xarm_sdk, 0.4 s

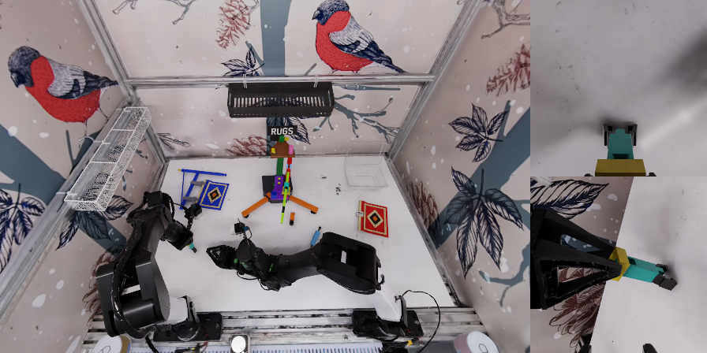R 204 241 104, 41 87 -27, 26 -39 -88, 26. L 258 341 88, 21 -16 -96, -59 -81 0, 25. Camera -126 65 876, 65 -1 -76, -2 -100 -1
right.set_servo_cartesian([204.2, 240.6, 104.1, -106.8, -22.8, -18.7])
right.set_gripper_position(248)
left.set_servo_cartesian([257.9, 340.6, 88.3, 179.8, -15.6, -36.3])
left.set_gripper_position(237)

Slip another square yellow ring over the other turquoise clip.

right.set_servo_cartesian([204.1, 240.6, 103.9, -106.8, -22.8, -18.7])
right.set_gripper_position(242)
left.set_servo_cartesian([258.2, 339.8, 81.1, 179.7, -15.5, -36.3])
left.set_gripper_position(0)
